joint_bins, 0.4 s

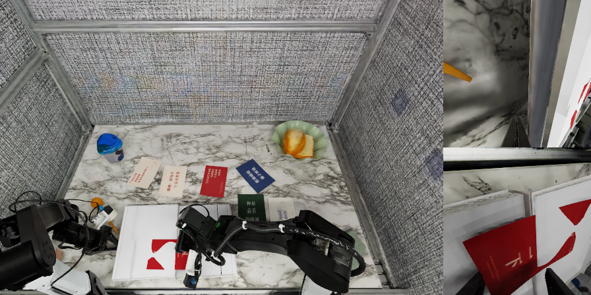R joints 64 97 55 -19 -9 -107, 147 58 58, 8 50 -86, 10 86 50, 63. L joints 29 91 37 -58 34 34, 166 288 30, 0 -64 -77, 1 -77 64, 0. Camera -124 -53 888, 64 0 -77, 0 -100 0

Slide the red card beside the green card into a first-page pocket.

128 128 127 129 128 128 175 128 128 128 128 128 128 0
